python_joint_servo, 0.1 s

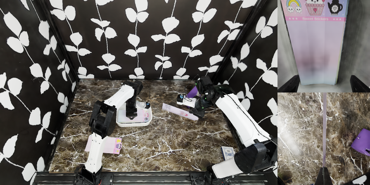R joints 14 87 88 -78 -5 -53, 296 -216 212, 20 15 -97, 91 -41 13, 0. L joints -25 126 110 -75 -1 60, 375 118 73, -4 3 -100, -100 -5 4, 82. Camera -119 87 878, 64 -2 -77, -1 -100 2
right.servo_j([0.242, 1.514, 1.540, -1.356, -0.087, -0.918])
right.gripper.move(0.000)
left.servo_j([-0.445, 2.203, 1.912, -1.316, -0.026, 1.054])
left.gripper.move(0.082)

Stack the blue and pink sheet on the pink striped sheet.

left.servo_j([-0.439, 2.232, 1.887, -1.282, 0.001, 1.053])
